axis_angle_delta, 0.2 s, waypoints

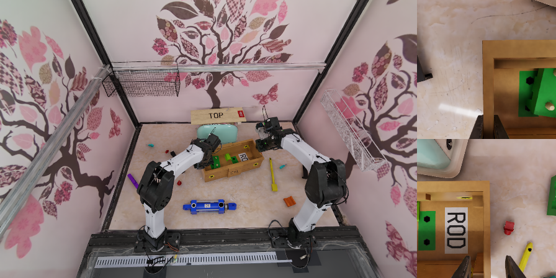R 426 -222 136, 44 11 -89, 25 -97 0, 35. L 351 103 99, 33 9 -94, 26 -97 0, 8. Camera -128 71 888, 64 -1 -77, -2 -100 -1

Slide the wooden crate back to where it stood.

right position: 0.4 0.2 -2.0; rotation: -0.04 1.00 0.00 0.8; gripper: 3.4
left rotation: -0.32 -0.71 -0.62 0.2; gripper: 0.0
